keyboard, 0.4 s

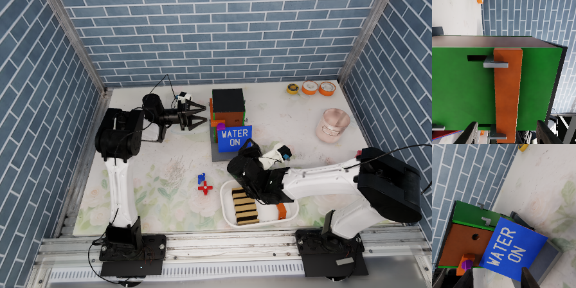R 105 683 459, 6 28 96, 43 86 -28, 45. L -63 690 613, 100 0 7, 0 -100 1, 59. Camera 836, -2 82 57, 100 2 0

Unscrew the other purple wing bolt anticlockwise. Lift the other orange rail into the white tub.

R> a61 f12 w33 i8 q3 j14 z5
